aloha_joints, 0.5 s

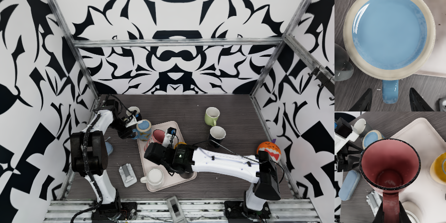R joints 74 103 90 -46 32 77, 214 98 197, 63 28 -73, -8 -91 -42, 17. L joints 5 106 79 -55 23 70, 372 262 91, 14 -39 -91, -92 -38 2, 56. Camera -119 64 893, 62 -1 -78, -1 -100 0
[0.080, 1.841, 1.381, -0.958, 0.408, 1.217, 0.60, 1.286, 1.795, 1.574, -0.804, 0.555, 1.347, 0.18]

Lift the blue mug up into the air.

[0.067, 1.856, 1.349, -0.900, 0.398, 1.194, 0.00, 1.286, 1.795, 1.574, -0.804, 0.555, 1.347, 0.00]
